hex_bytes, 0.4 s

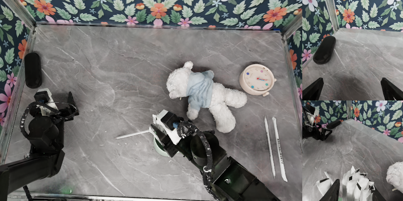R 22 571 118, -66 39 64, 69 0 72, 42. L -345 672 230, -23 29 93, 97 6 22, 96. Camera 762, -1 95 31, 100 1 0

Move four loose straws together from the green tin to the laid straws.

7F38038087FD7FF7FCA20800800800800800800000
